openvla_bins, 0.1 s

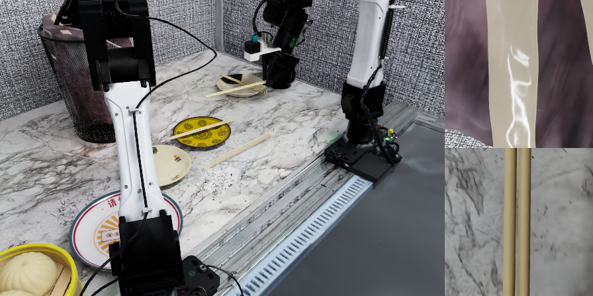R 126 -186 1029, -36 87 33, -51 -48 71, 9. L -360 -280 826, -85 23 48, -7 85 -53, 14. Camera 516, 0 -82 -57

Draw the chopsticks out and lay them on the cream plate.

128 128 128 128 128 128 0 128 131 131 126 128 128 21
